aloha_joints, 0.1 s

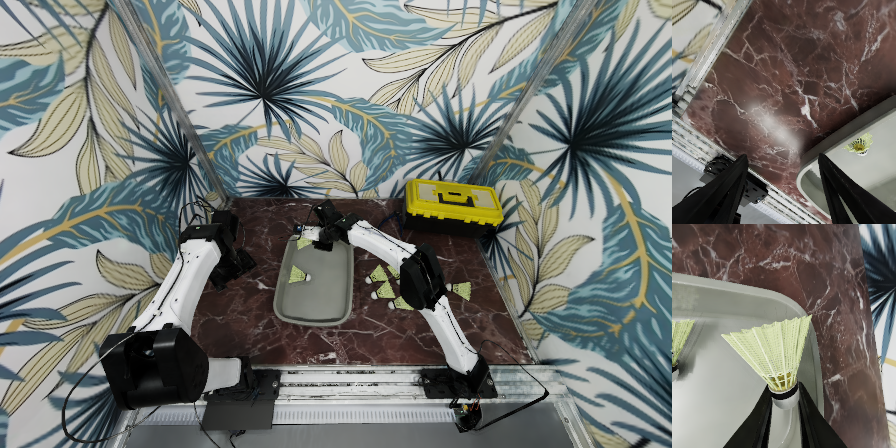R joints 42 141 124 -39 -6 -45, 445 120 82, 34 46 -82, 94 -11 33, 26. L joints 4 82 71 -73 -6 -39, 258 342 156, 8 11 -99, 70 -72 -2, 73. Camera -43 58 798, 62 -2 -78, -1 -100 2
[0.078, 1.432, 1.239, -1.277, -0.097, -0.685, 0.77, 0.728, 2.454, 2.172, -0.683, -0.100, -0.790, 0.27]

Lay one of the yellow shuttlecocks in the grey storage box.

[0.080, 1.409, 1.227, -1.250, -0.099, -0.683, 0.78, 0.728, 2.469, 2.160, -0.659, -0.100, -0.739, 0.12]
